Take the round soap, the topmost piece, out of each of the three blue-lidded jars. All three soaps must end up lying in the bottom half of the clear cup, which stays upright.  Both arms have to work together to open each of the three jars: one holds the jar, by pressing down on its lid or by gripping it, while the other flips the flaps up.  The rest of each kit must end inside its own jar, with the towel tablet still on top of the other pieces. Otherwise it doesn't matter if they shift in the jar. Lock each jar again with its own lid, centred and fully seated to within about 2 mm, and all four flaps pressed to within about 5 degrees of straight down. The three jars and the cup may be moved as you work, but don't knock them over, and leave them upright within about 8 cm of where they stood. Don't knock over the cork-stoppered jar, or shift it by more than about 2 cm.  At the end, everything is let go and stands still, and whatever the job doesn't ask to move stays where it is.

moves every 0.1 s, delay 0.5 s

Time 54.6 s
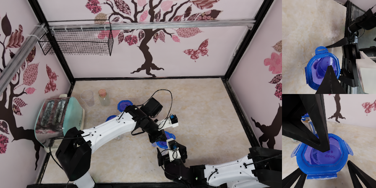C550 R524697332472534590595497530092 L523684333560579486516471406000

R506469470462496500477 L500454514521501477508
R500473472457492497466 L485450508527499469525
R497476475454489496478 L476445508531497464518
R494480486454488497467 L475445509534495459534
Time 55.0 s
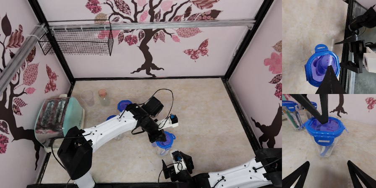C550 R529699320470542586593493536092 L522684333555582484518470406000

R489481491454485499478 L480445511535494457523
R486485502456485501470 L487450513535492456535
R482489507457485503480 L493451515535491456523
R480494513460486505483 L505458515532491459524
